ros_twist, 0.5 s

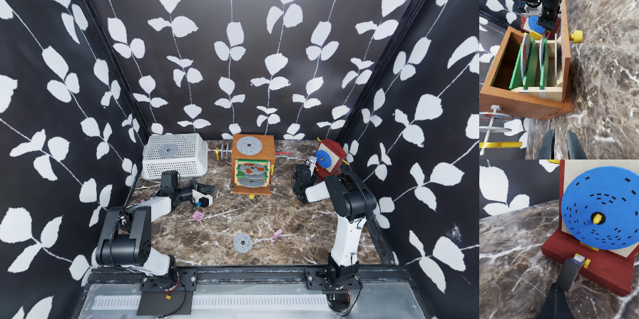R 470 -307 68, 82 -47 -34, -50 -87 1, 0. L 319 165 126, 39 -86 -33, -59 4 -81, 13. Camera -122 56 856, 64 -1 -77, -1 -100 1

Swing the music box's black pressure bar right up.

right_twist: {linear: {x: 0.000, y: 0.000, z: -0.001}, angular: {x: 0.01, y: 0.00, z: 0.00}}
right_gripper: {position: 0.000}
left_twist: {linear: {x: 0.000, y: 0.000, z: 0.000}, angular: {x: 0.00, y: 0.00, z: 0.00}}
left_gripper: {position: 0.013}
